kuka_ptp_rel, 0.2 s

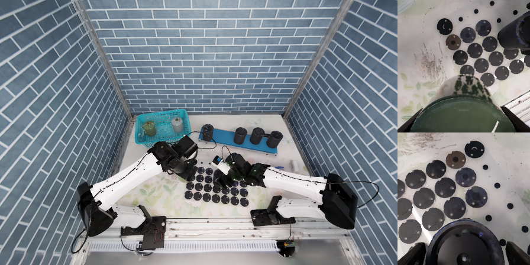R joints 48 66 34 -20 -2 -3, 194 -77 94, 37 47 -80, 79 -62 0, 85. L joints -52 75 73 -70 -5 -16, 181 101 202, 25 -17 -95, -58 -82 0, 78. Camera -154 53 883, 63 -3 -78, -6 -100 -1

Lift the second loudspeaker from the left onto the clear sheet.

R: PTP_REL {A1 -0.30, A2 -2.12, A3 4.55, A4 -6.96, A5 -0.16, A6 -0.26}
R: GRIP(86.2)
L: GRIP(66.3)
